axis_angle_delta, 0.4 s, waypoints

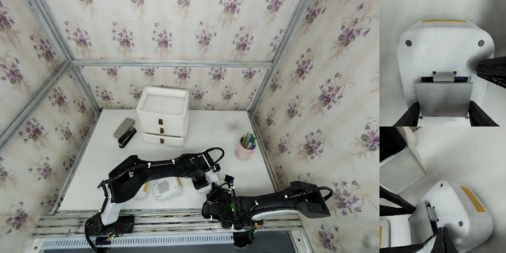R 150 -186 61, 87 10 -48, -13 -90 -42, 0. L 178 -128 50, 8 -34 -94, -97 -24 0, 54. Camera -145 -16 882, 64 -7 -77, -6 -100 3

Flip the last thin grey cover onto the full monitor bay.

right position: 0.0 -0.1 -0.2; rotation: -0.86 0.51 0.00 1.2
left position: 0.0 -0.1 -0.2; rotation: -0.85 -0.31 -0.43 0.1; gripper: 4.9
